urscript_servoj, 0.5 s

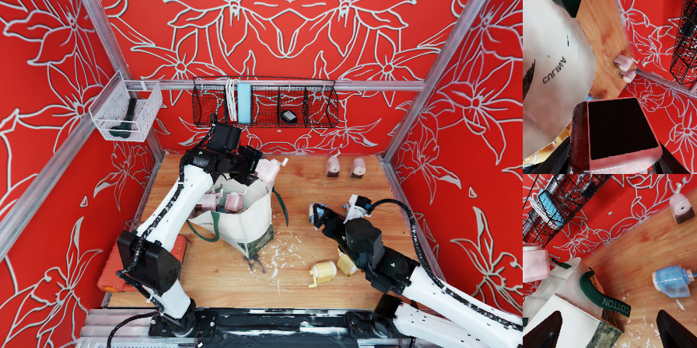R joints 48 48 35 -8 29 53, 262 -134 244, 91 29 -30, 3 -77 -64, 87. L joints -21 95 101 -50 22 -82, 388 73 310, 47 -60 -64, 56 -36 75, 67. Camera -135 67 880, 65 0 -76, 0 -100 0
servoj([0.8298, 0.8374, 0.6159, -0.1377, 0.5043, 0.9175]) # right
rq_move(13) # right
servoj([-0.3701, 1.6616, 1.7700, -0.8741, 0.3775, -1.4245]) # left
rq_move(69) # left

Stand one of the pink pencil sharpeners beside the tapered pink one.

servoj([1.0848, 1.0750, 0.5627, 0.5730, 0.8748, 0.8485]) # right
rq_move(12) # right
servoj([-0.4170, 1.8068, 1.8612, -0.8063, 0.6304, -1.6626]) # left
rq_move(182) # left
